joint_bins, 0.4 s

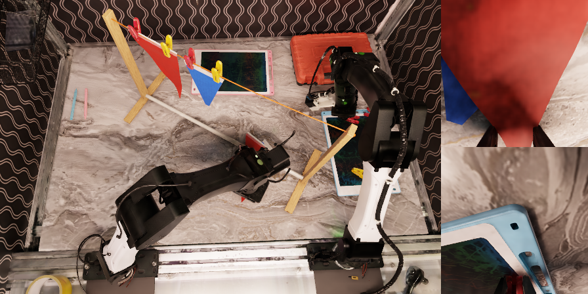R joints -3 133 107 -69 19 -74, 420 -381 22, -11 -32 -94, 95 -32 0, 15. L joints -62 121 86 -53 0 -31, 190 -48 13, 2 -2 -100, -51 -86 1, 33. Camera -7 29 866, 37 -1 -93, -4 -100 -1

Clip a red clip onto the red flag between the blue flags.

128 116 145 104 119 129 0 128 128 129 127 128 128 45
